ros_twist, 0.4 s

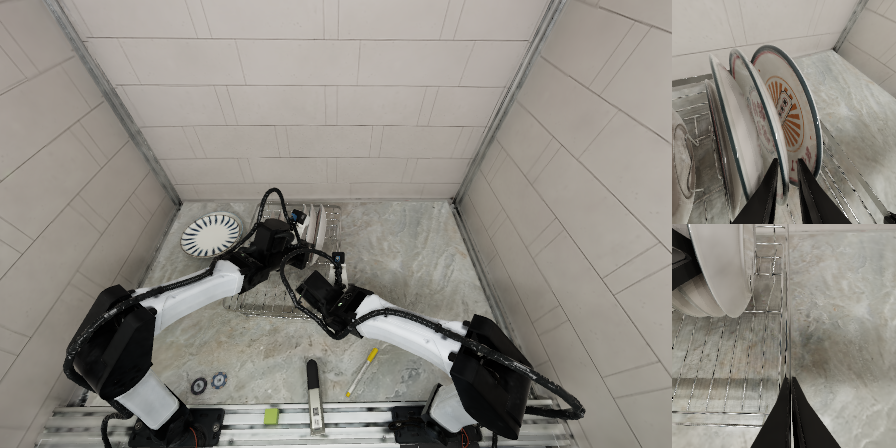R 294 -76 115, 67 -4 -74, -4 -100 1, 2. L 415 11 157, 66 -50 -56, -52 -84 14, 19. Camera -52 -61 806, 65 -1 -76, -1 -100 1

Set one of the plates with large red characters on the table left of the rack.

right_twist: {linear: {x: 0.000, y: 0.000, z: 0.000}, angular: {x: 0.00, y: 0.00, z: 0.00}}
right_gripper: {position: 0.000}
left_twist: {linear: {x: -0.001, y: -0.001, z: -0.001}, angular: {x: 0.00, y: 0.00, z: 0.00}}
left_gripper: {position: 0.018}
